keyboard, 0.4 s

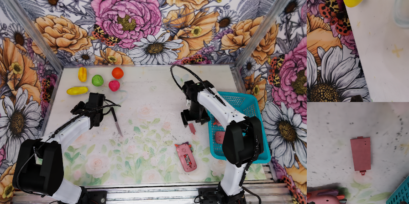R 208 764 291, 9 97 -22, 99 -6 15, 80. L -374 733 349, -77 50 40, 43 86 -26, 0. Camera 843, 1 88 48, 100 -1 0

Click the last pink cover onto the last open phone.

R> f10 s1 k1 q3
